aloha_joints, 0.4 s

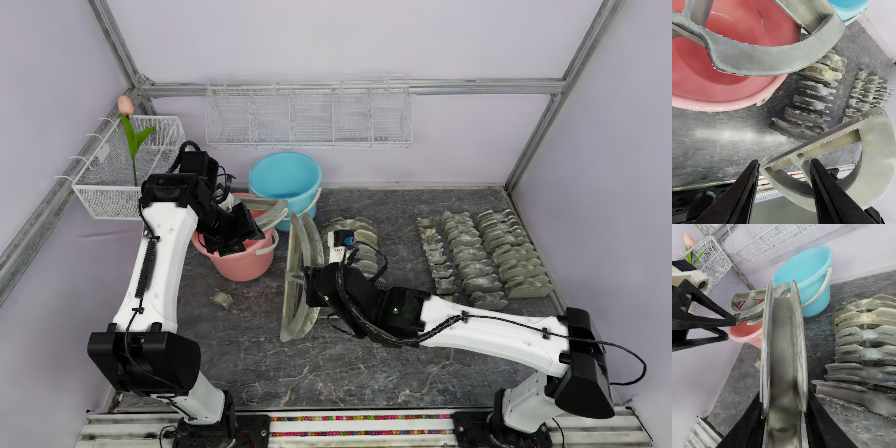R joints 69 92 78 -17 32 48, 250 98 261, 76 48 -44, 27 -85 -46, 35. L joints -1 92 105 -85 21 -24, 323 240 271, 28 -36 -89, 28 -85 44, 49. Camera -122 62 864, 64 -1 -77, -1 -100 0
[-0.018, 1.599, 1.829, -1.490, 0.363, -0.421, 0.54, 1.209, 1.612, 1.359, -0.296, 0.562, 0.845, 0.38]

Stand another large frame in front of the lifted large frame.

[0.025, 1.744, 2.001, -1.440, 0.198, -0.087, 0.55, 1.177, 1.666, 1.644, -0.584, 0.438, 0.560, 0.00]
